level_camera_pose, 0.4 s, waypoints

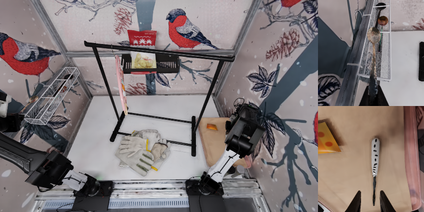R 464 791 428, -1 100 -2, 94 0 -34, 29. L -594 453 325, -21 61 77, 98 17 13, 10. Camera 873, 0 76 65, 100 1 0
R616698357499600498594500466029 L351613331479561577598517513010

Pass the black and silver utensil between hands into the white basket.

R618710357499600498594501466030 L348621337483577562598516507000
